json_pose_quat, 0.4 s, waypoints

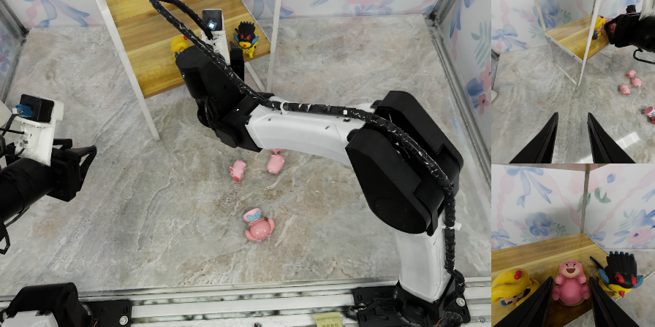R 469 29 189, 97 0 -22, -1 -100 -2, 50. L 252 259 197, 77 -29 -57, -36 -93 -1, 45. Camera -41 -4 701, 45 -2 -89, -5 -100 0
{"right": {"position": [0.469, 0.029, 0.189], "rotation": [0.005, -0.782, 0.009, -0.623], "gripper": 0.050}, "left": {"position": [0.252, 0.259, 0.197], "rotation": [0.082, 0.869, -0.164, 0.459], "gripper": 0.045}}

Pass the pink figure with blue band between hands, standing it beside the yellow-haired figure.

{"right": {"position": [0.460, 0.028, 0.191], "rotation": [0.005, -0.784, 0.013, -0.621], "gripper": 0.058}}
